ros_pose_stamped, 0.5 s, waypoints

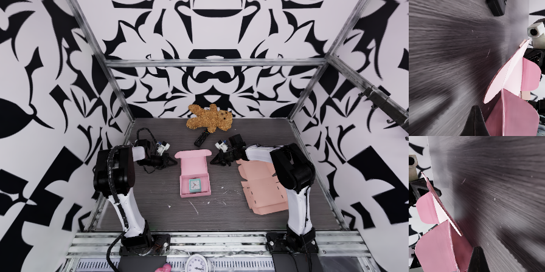R 373 12 33, -3 83 -56, 9 -55 -83, 0. L 372 220 33, 18 -81 -56, -14 -59 80, 0. Camera -48 65 802, 62 -1 -78, -1 -100 0
right_pose: {position: {x: 0.3729, y: 0.0122, z: 0.0332}, orientation: {x: -0.881, y: -0.046, z: -0.010, w: 0.471}}
right_gripper: {position: 0.0000}
left_pose: {position: {x: 0.3723, y: 0.2203, z: 0.0331}, orientation: {x: 0.884, y: -0.021, z: 0.111, w: 0.453}}
left_gripper: {position: 0.0000}

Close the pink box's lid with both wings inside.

right_pose: {position: {x: 0.3693, y: 0.0450, z: 0.0316}, orientation: {x: -0.882, y: -0.048, z: -0.005, w: 0.470}}
left_pose: {position: {x: 0.3586, y: 0.1789, z: 0.0346}, orientation: {x: 0.870, y: -0.009, z: 0.084, w: 0.486}}
